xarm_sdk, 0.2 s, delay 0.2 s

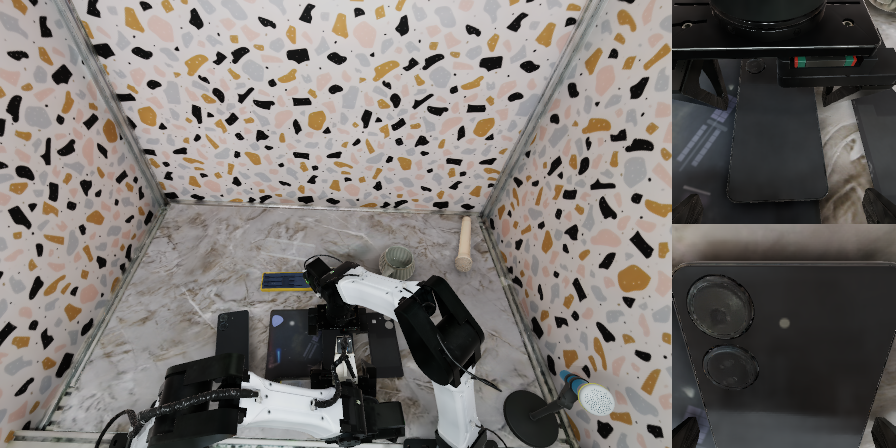R 269 -62 18, 1 0 -100, 7 -100 0, 100. L 171 -73 56, 81 3 -58, 6 -100 2, 94. Camera -99 -40 831, 68 -1 -74, 1 -100 3
right.set_servo_cartesian([269.0, -61.8, 17.9, -179.8, -0.4, 3.8])
right.set_gripper_position(812)
left.set_servo_cartesian([170.7, -72.9, 56.2, 177.9, -54.4, 4.9])
left.set_gripper_position(764)

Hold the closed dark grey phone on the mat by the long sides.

right.set_servo_cartesian([269.0, -61.8, 17.9, -179.9, -0.4, 3.9])
right.set_gripper_position(811)
left.set_servo_cartesian([187.8, -68.1, 56.0, 180.0, -57.6, 3.7])
left.set_gripper_position(767)
